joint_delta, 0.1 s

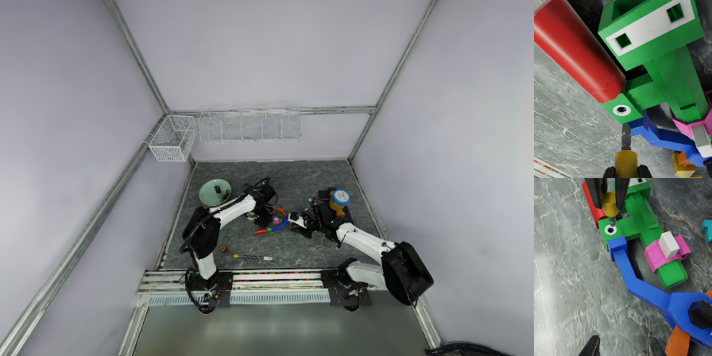R joints 26 71 31 -13 -35 -37, 214 -89 81, 19 73 -65, 97 -25 0, 28. L joints -41 104 77 -56 19 -110, 232 30 81, -15 -32 -94, 92 -38 -1, 12. Camera -108 38 889, 62 0 -78, -2 -100 -1

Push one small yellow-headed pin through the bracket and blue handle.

R500500500500500500501 L501497495505500500488
